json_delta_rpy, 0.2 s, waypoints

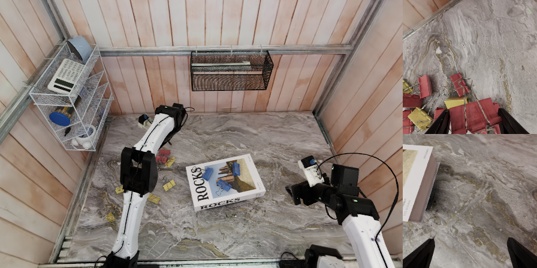R 248 -296 149, 65 23 -72, 33 -94 -1, 88. L 482 260 102, 17 57 -80, 84 -51 -18, 54. Camera -118 60 886, 64 -1 -77, -3 -100 -1

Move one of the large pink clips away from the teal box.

{"right": {"position": {"x": 0.1, "y": -0.1, "z": 0.2}, "rotation": {"roll": 0.0, "pitch": -0.1, "yaw": 0.0}}, "left": {"position": {"x": 37.8, "y": 5.0, "z": -3.7}, "rotation": {"roll": 11.0, "pitch": -2.1, "yaw": -11.5}, "grip": 0.40}}
